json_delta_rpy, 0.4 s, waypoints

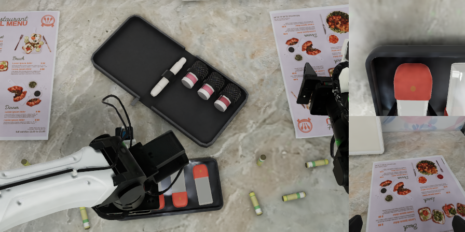R 385 -304 93, 91 -6 -41, -6 -100 2, 92. L 158 71 16, 2 1 -100, 9 -100 -1, 25. Camera 3 -4 850, 36 0 -93, 0 -100 0

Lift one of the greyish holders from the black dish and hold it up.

{"left": {"position": {"x": 7.6, "y": -8.3, "z": 51.3}, "rotation": {"roll": -11.4, "pitch": -1.2, "yaw": -2.5}, "grip": 0.00}}
